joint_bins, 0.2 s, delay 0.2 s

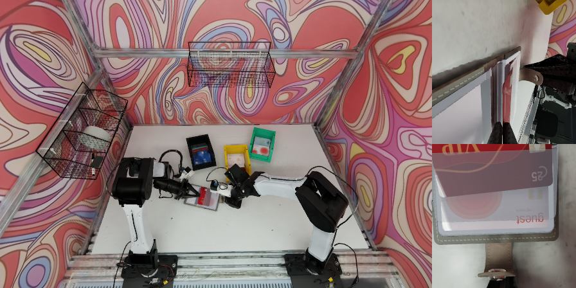R joints 46 107 62 -24 -13 -27, 254 8 14, 10 42 -90, 96 -27 -1, 8. L joints -3 118 59 -46 64 17, 278 143 26, -14 -89 -43, -6 -42 90, 0. Camera -130 61 878, 64 -1 -77, -1 -100 0

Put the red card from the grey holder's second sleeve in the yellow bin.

128 127 127 129 129 128 21 128 128 128 128 128 128 0
